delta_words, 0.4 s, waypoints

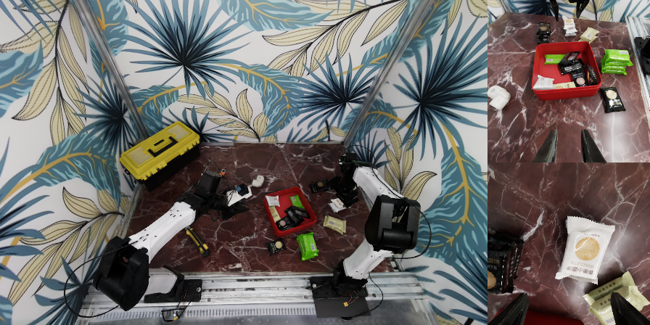R 435 808 450, 12 99 8, 50 1 -86, 80. L 19 722 361, 83 55 14, 18 -2 -98, 22. Camera 895, 2 78 62, 100 -2 0

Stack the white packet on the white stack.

R left 117 up 16 away 2 tipaway 5 ccw 31 tipleft 8 open 1 L right 0 open 1
